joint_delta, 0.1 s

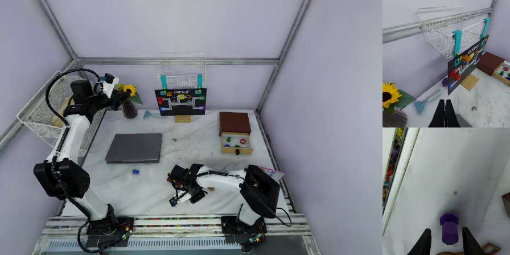R joints 62 91 55 -53 1 -59, 124 -72 39, 1 1 -100, 86 51 1, 38. L joints 7 98 101 -26 49 19, 483 237 370, 69 -68 -26, -70 -71 -1, 0. Camera -130 -54 881, 63 -1 -78, -1 -100 1

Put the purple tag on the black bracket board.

R500516501510500498501
